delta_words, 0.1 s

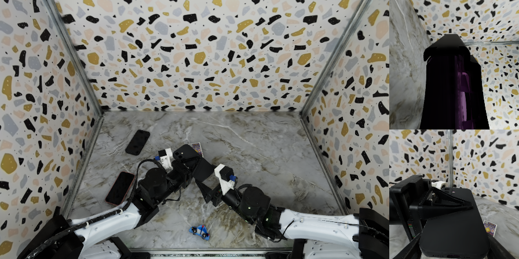R 49 650 358, -70 2 71, 71 1 70, 74. L 17 646 413, 71 2 71, 3 -100 0, 9. Camera 889, 1 76 65, 100 -1 0

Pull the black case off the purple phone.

R up 3 tipaway 6 tipright 6 close 11 L right 1 down 2 tipnear 1 tipright 1 close 9
